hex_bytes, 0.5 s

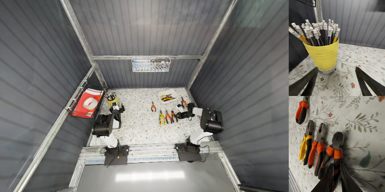R 344 862 429, -56 80 24, 82 47 34, 16. L -288 766 509, -25 16 96, 96 -4 26, 89. Camera 884, 0 77 64, 100 0 0

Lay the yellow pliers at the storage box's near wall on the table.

8438096FE8097F87FFA8C800800800800800800000
